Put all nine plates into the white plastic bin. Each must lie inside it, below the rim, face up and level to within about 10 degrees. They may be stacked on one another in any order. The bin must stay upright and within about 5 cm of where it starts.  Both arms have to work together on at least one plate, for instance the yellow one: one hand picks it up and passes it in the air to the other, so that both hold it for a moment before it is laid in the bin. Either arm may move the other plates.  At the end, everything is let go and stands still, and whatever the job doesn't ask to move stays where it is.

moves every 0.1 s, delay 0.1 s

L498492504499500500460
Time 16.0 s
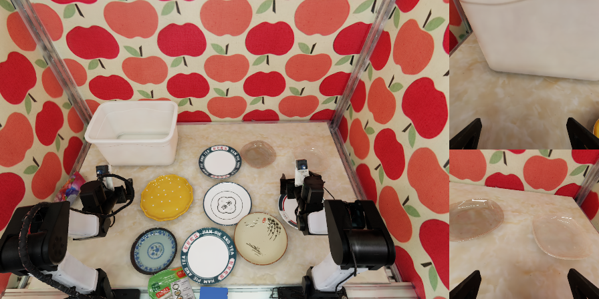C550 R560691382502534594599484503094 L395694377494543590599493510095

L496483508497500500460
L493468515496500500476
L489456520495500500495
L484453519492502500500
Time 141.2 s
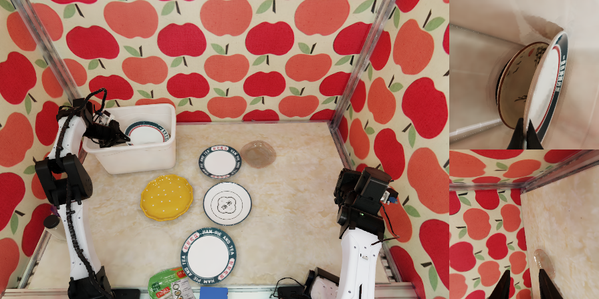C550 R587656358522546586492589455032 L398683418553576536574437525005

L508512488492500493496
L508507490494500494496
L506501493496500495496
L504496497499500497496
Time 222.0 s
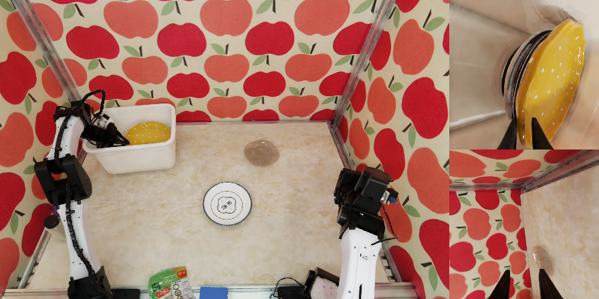C550 R587656358522546586492589455032 L396683415554578531574438527018

L500518499497500503500
L500522500498500504500
L501522501500500506504
L501515503502500508500
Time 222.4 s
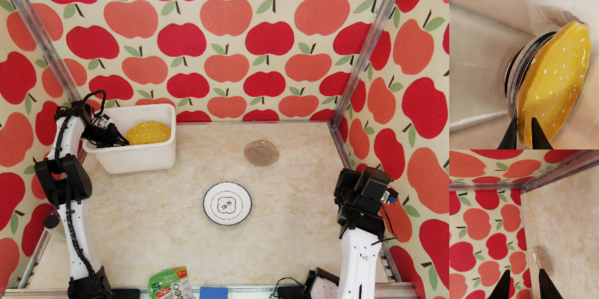C550 R587656358522546586492589455032 L397686415553579530575440527018

L496507504504500510505
L491502506505499511500
L492505504504499511500
L491508502502498511500
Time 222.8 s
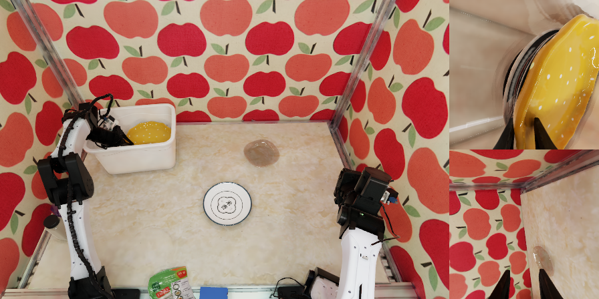C550 R587656358522546586492589455032 L399689416549581531578443524023

L491507501501498509500
L491507501500498508500
L489500499500498506500
L487493497500498506500
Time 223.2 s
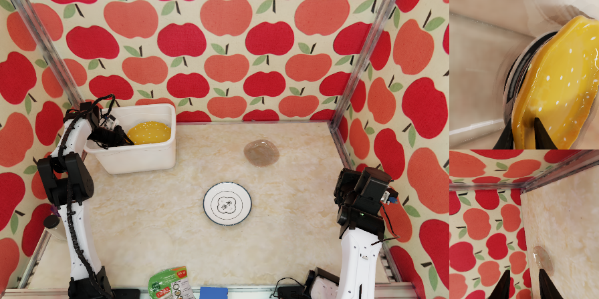C550 R587656358522546586492589455032 L399689416546582533581446523024

L482475493500498506500
L478457489500498506500
L482462490500499505500
L487479490499500503500
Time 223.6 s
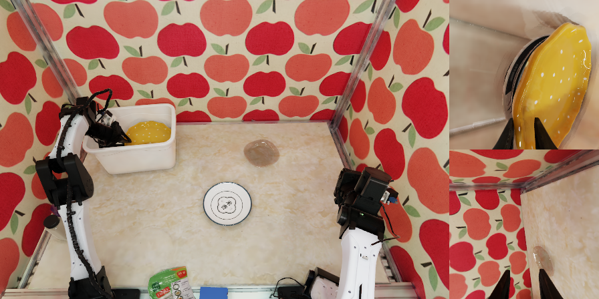C550 R587656358522546586492589455032 L397680416543583535582448523024

L493502489496500501500
L494510489494500501500
L494509492496500501500
L493508493497500501500
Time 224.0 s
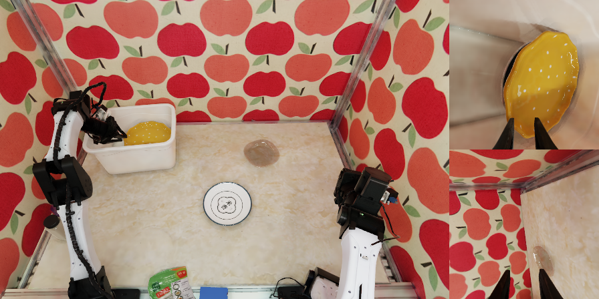C550 R587656358522546586492589455032 L396676415542583535583448523024

L494508495
L494506496
L495501498
L496497500
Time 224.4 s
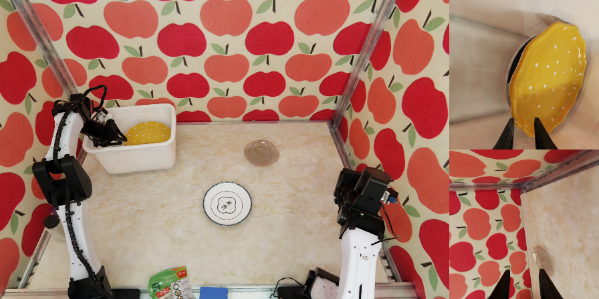C550 R587656358522546586492589455032 L395679414543584532582449524024

L498497501
L498496501
L499496501
L499496501
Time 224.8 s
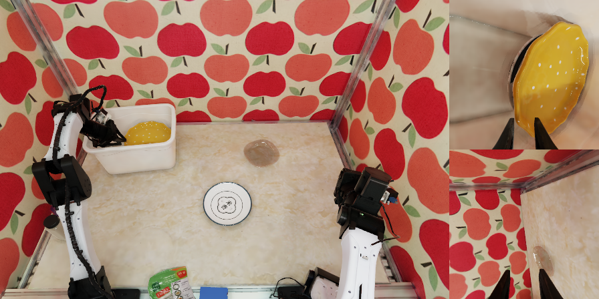C550 R587656358522546586492589455032 L394679413542585532583449524024

L500496501
L500498501
hold
hold
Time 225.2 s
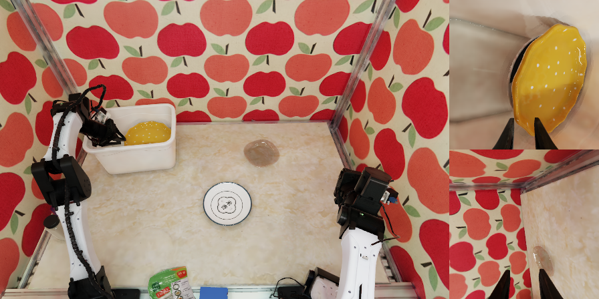C550 R587656358522546586492589455032 L394678414542585533583450524024

hold
L505494503503501499509
L509488505505502497509
L518477508510505495505
L527468510514507492500
L538456506516509491500
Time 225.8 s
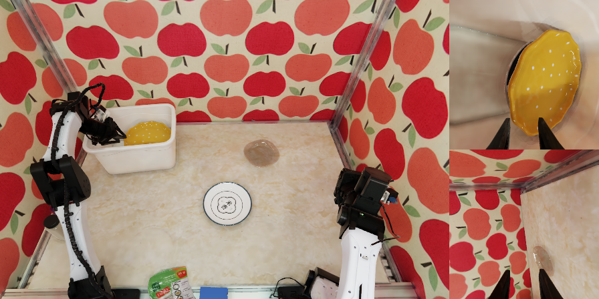C550 R587656358522546586492589455032 L395675415543583537583448521032

L549448501517511490500
L556448487513510491500
L557452475509508491500
L549465468503504492500
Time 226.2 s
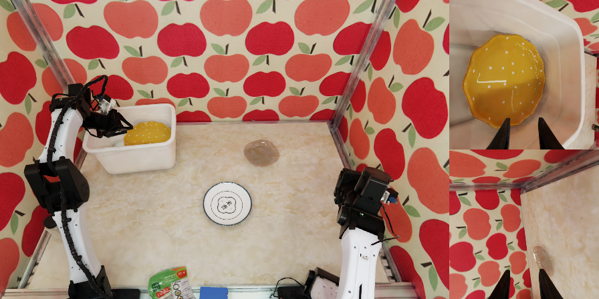C550 R587656358522546586492589455032 L407661413550575544581442506032

L540476469501501492500
L534486471498500492500
L524495483498499494500
L525498482497499494500
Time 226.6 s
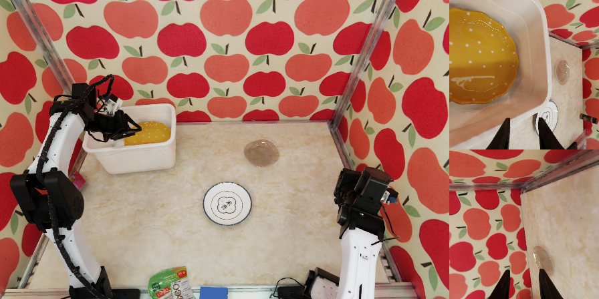C550 R587656358522546586492589455032 L419652401554572544579439503032

L527502478497499494500
L531504470495499494500
L525500479498499495500
L523503482499498495500
